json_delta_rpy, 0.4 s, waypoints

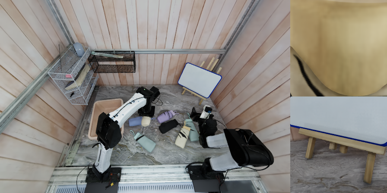R 364 -351 129, 97 -23 -9, -23 -97 -2, 85. L 316 41 141, 4 -4 -100, -19 -98 3, 37. Camera -49 62 800, 63 -1 -77, -2 -100 0

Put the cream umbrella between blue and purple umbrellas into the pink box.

{"right": {"position": {"x": 0.0, "y": 0.0, "z": 0.2}}, "left": {"position": {"x": -13.0, "y": 127.3, "z": 72.2}, "rotation": {"roll": -1.3, "pitch": -2.0, "yaw": 8.8}, "grip": 0.00}}
